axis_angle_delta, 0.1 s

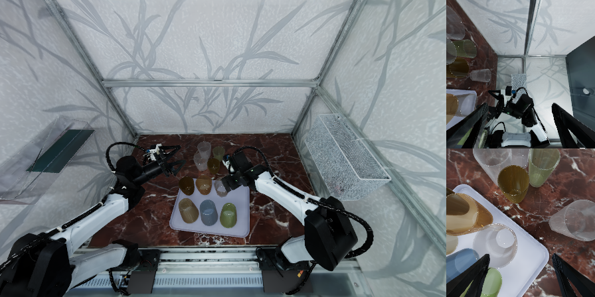R 315 -107 128, 42 26 -87, 54 -84 1, 94. L 335 117 290, 60 -80 1, 0 1 100, 95. Camera -48 -59 799, 64 0 -77, 0 -100 0

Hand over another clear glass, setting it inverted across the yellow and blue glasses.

right position: 3.1 -3.0 1.3; rotation: 0.19 -0.38 -0.91 6.2; gripper: 9.5
left position: 0.0 0.0 0.0; rotation: 0.19 0.98 0.09 0.1
